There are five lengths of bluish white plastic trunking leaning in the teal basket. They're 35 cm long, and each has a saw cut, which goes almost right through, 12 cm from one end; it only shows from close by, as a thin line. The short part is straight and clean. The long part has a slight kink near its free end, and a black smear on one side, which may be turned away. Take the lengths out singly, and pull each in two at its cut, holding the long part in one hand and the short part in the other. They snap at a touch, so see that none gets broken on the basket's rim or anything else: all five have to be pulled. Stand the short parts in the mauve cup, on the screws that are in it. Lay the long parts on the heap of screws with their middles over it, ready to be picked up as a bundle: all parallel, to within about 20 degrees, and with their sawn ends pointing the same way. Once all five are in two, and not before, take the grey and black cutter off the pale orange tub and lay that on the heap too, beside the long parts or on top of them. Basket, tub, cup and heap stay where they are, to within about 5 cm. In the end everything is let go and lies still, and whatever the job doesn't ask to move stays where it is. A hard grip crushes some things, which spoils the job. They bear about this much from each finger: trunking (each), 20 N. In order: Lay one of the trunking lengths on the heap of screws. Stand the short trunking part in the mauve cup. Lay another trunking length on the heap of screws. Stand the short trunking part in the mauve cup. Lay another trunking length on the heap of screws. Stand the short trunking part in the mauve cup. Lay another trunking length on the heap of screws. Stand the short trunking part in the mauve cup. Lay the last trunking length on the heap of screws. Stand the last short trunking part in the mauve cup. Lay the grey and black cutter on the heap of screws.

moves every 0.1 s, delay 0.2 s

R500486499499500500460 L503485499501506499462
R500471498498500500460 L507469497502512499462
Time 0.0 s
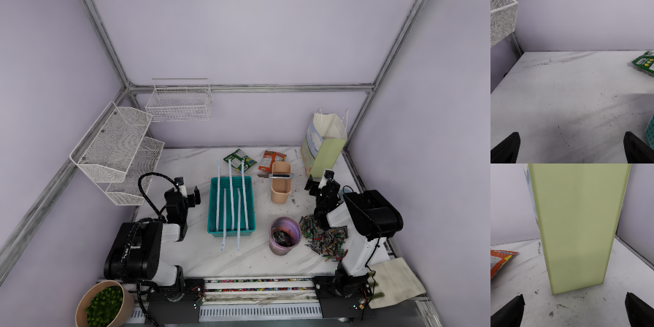C550 R590695392522514597597501477094 L432695378487532594599507511093

R490469490490501499460 L522453485504524497481
R479476483481502498465 L538446475505535496500
R460494477474501498475 L550449461507541495500
R449510472469502497491 L556454453507543495500
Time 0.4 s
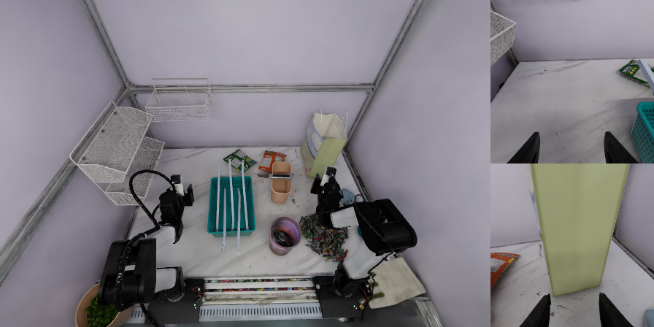C550 R589687390522517596597500478037 L434684375498527596600505500056

R442517468468502498500 L557458446508543495500
R442513466470502498500 L557460442509542495500
R441505465473502499500 L554460440509541496500
R441501466474502500500 L553458440510541496500
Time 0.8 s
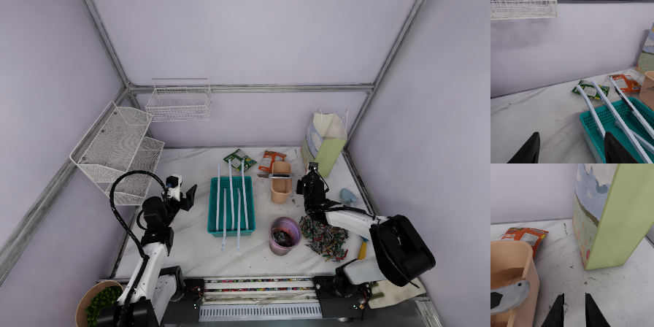C550 R567685384515540590599495486020 L447664362535511593593504465056

R439505466473502499500 L550454440510539496500
R440507465472501498500 L548448440512538496500
R440506465472500498500 L545446441513536496500
R440504464472500498500 L543445442514535496500
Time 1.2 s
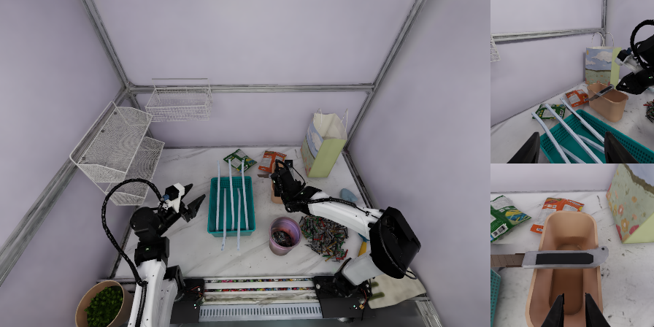C550 R540683376508561579600495494020 L462650344566496575575510434056

R439505465472498498500 L538449449513531497500
R438507464471497498500 L531453455513525498500
R448511472474495499500 L521463469509517498500
R457513479477495500500 L514474482505511499500
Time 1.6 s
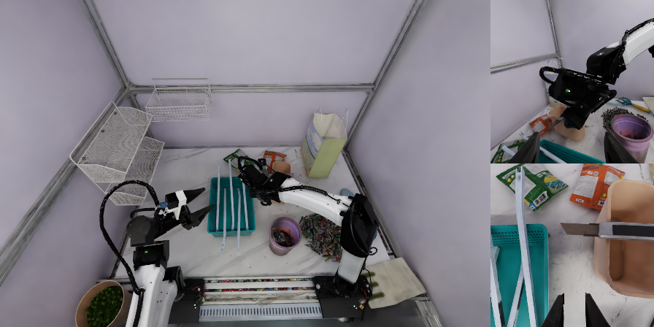C550 R515683369503578563600495501020 L474636329587485547549518415056

R477515494484496500500 L507485492501505499500
R487515506490498501500 L503492497
R497510506495499500500 L501495499
R501504505 L501496500
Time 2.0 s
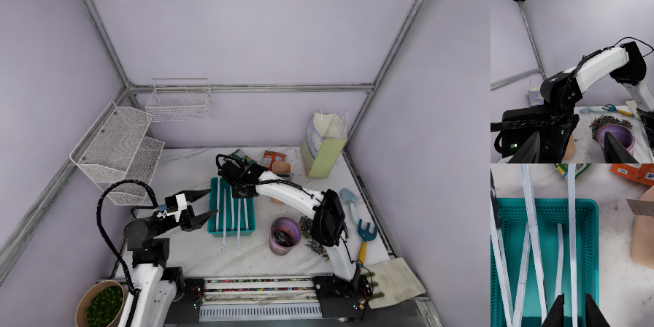C550 R499686366498588547600499507020 L479628322592482535539525411056

R502499503 L501496500
R501497502 L500496500
R501497502 L500496501
R501497503 L499498501
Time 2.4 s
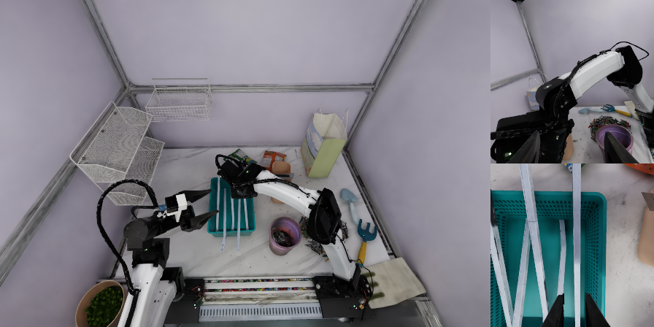C550 R498689366497590544600499507020 L479628322592482534538525411056

R501497502
R501498502
R502501501
R502502500
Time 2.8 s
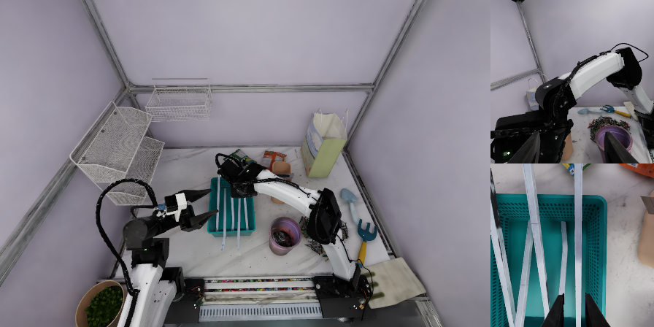C550 R498688367496589545600500508020 L479627322592482534538524411056

R502502500
hold
hold
hold
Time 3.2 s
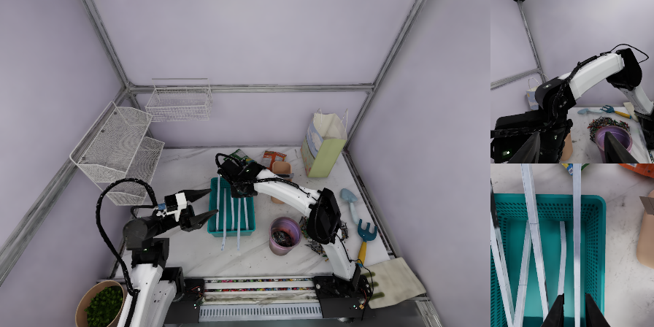C550 R498688367497590544600499508020 L479627322592482535538523410056

R499506505501500500511
R497513509502500501511
R495523515503499502507
R494531519504499503500
R496531516502499501500
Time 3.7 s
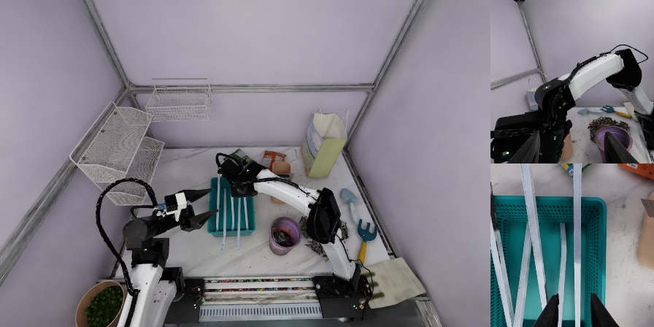C550 R498689368497589545600500508030 L479627322592482535538523410056

R497527512501500501500
R496521509
R496519508
R496519508
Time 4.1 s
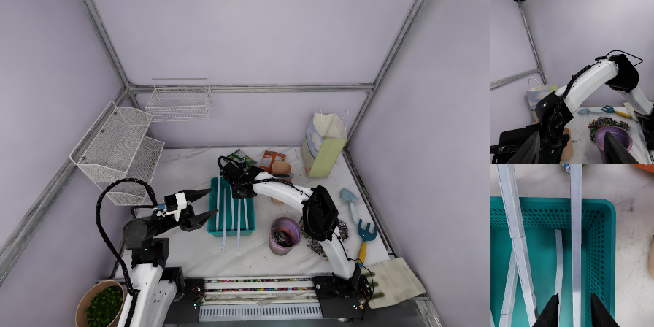C550 R498699373497589545600499508030 L479627322592482535538523410056

R497521509
R499520506499499500500
R500518504
R499512501
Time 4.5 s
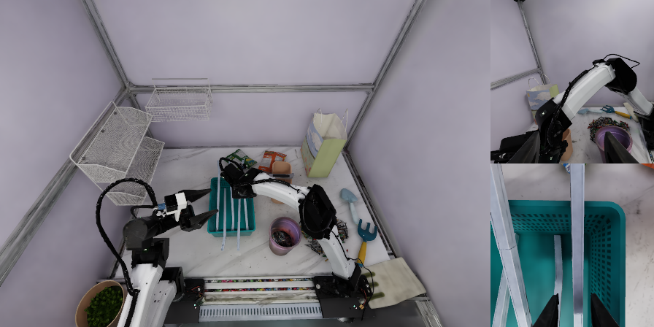C550 R498703375497589546600499507030 L479627322592482535538523410056

R499508499
R498505499
R498506498
R499506498
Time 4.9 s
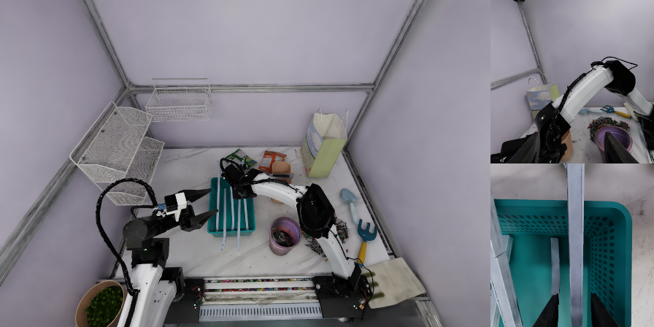C550 R498706376498589546600499508030 L479627322592482535538523411056

R499506498
R499504498
R498501499
hold
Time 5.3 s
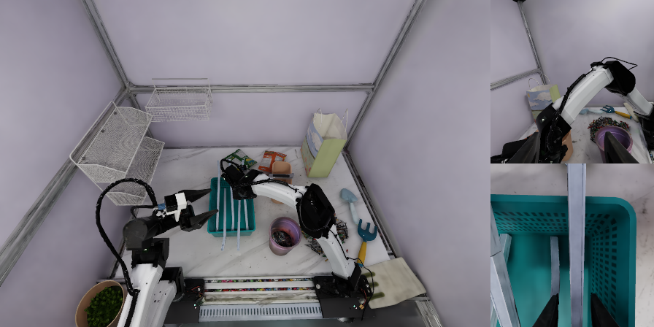C550 R498707376497589545600499508030 L479627322592482535538523411056

hold
hold
hold
R501496500501500500478
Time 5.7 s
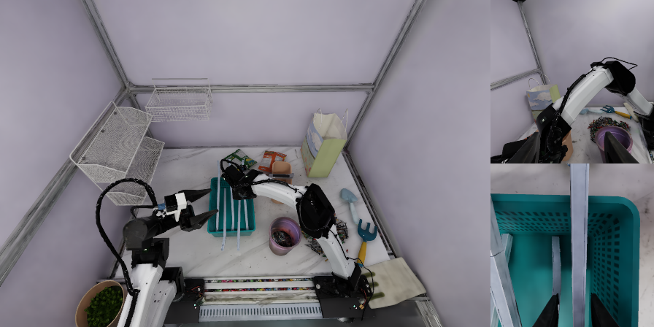C550 R498707376497589545600500508030 L479627322592482535538523411056

R501492500501500501478
R502496500500500500488
R502500500
R503493500500501499500
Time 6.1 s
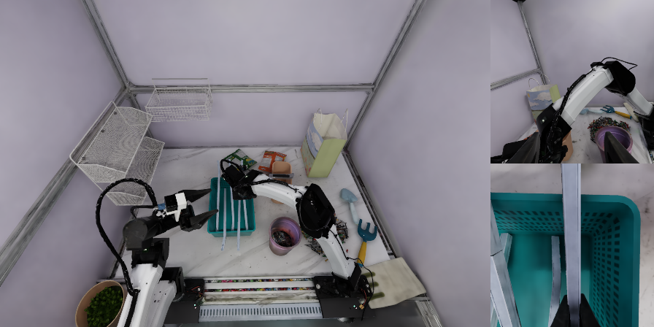C550 R498707376497589545600499508010 L479627322592482535538523411056

R503485500
R505463500499502501500
R505440501500503504500
R506419502500506510500
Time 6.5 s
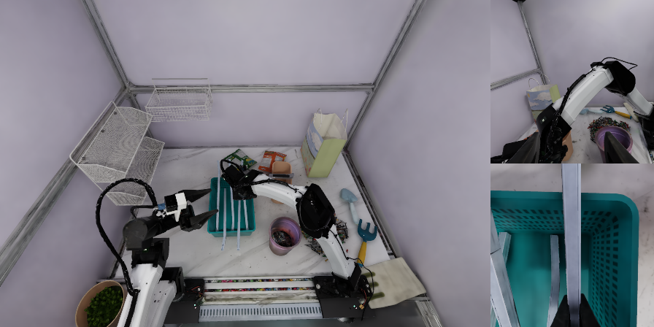C550 R499707376498590544600499508010 L479627322592482535538523411056

R510407500499509514500
R515400496498514523500
R518395492498518530500
R523408484494522536500
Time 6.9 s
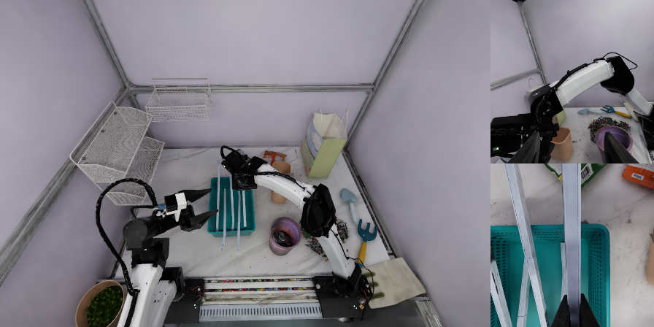C550 R498688378492589544600507504010 L479627322592482535538523411056

R523421481491524540500
R528441474486525537500
R531456472483525534500
R532473471479525529500
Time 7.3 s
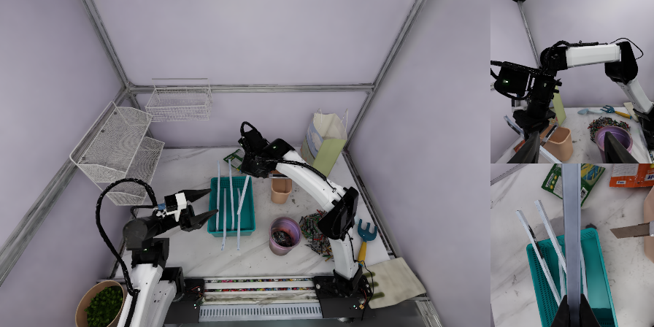C550 R505664376473586544591538481010 L479627322592482535538523411056

R533483469476525526500
R531496470472524521500
R530507470468523517500
R528512471467522514500 L506504510501498500500
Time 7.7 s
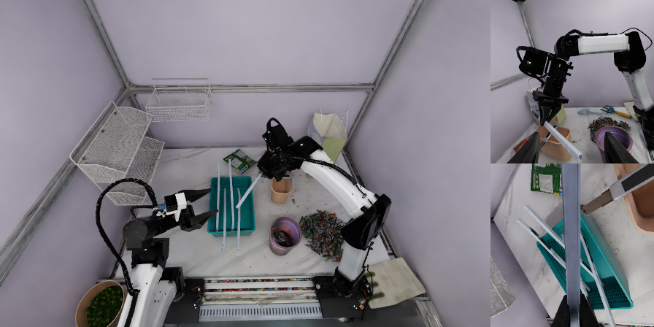C550 R517659369462586534570550449010 L479627322592482535538523411056

R528514470467522511500 L511508520502496500500
R523507473471520506500 L519512532504495500500
R518499477476518502500 L523514544505492499500
R508493487485512500500 L526515546505493499500
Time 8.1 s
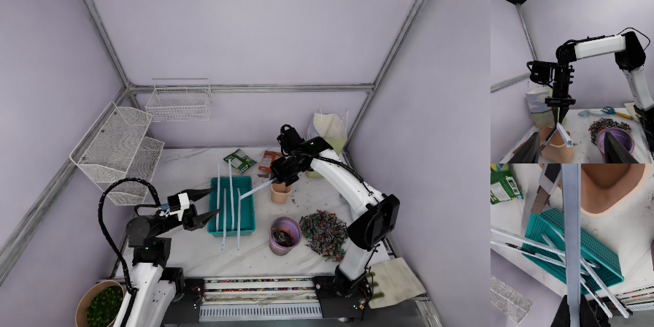C550 R527667364460591514550534420010 L482628323592480533537525411056

R501492497491508500500 L528512542507494498500
R500493500495505500500 L527511533507495498500
R501494498497503501500 L527509524507496498500
R502493496498502501500 L523507516506497499500
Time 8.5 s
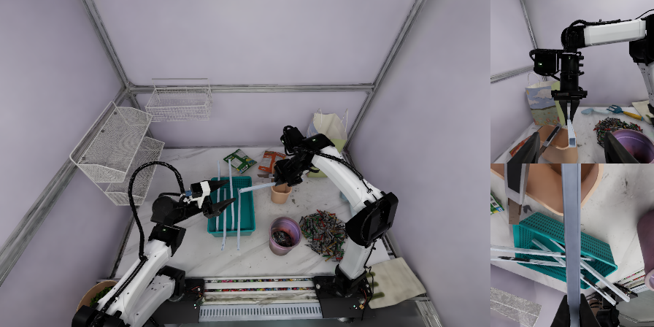C550 R530667362461592506540522411010 L492636337592482535539521410056

R501492496 L519503511506498498500
R501492496 L515503508504500499500
R501492497 L513504506502501500500
R501492497 L508499502503501500500
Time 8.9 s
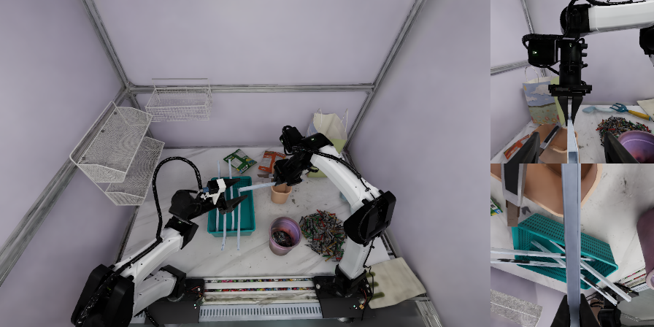C550 R530668362462592505539521410010 L500643343592484536539520410056

R501494498 L505494500504501499500
R501496499 L502491500505500499500
R501497499 L502492500505500499500
R500497500 L502492499504501499500
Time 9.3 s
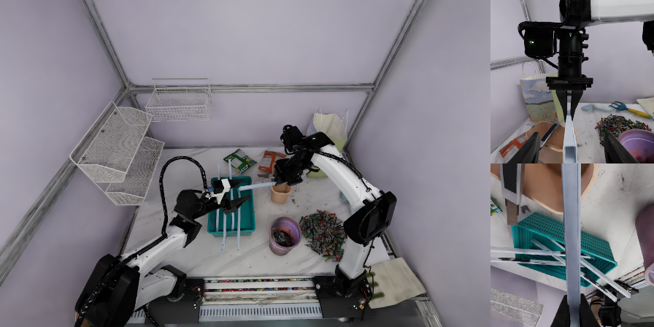C550 R530666361461592504538520410010 L502645344592485536538519410056

R500498500 L502493499504501499500
L502493499504501499500
L502494499503501500500
L501495499
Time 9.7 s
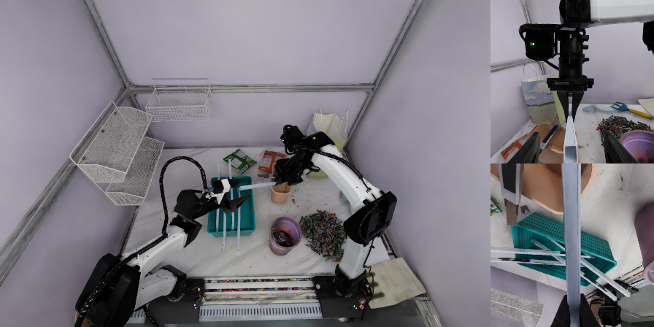C550 R530666361461592504538520410010 L503645344592484536539520410056

L501497499
hold
hold
hold
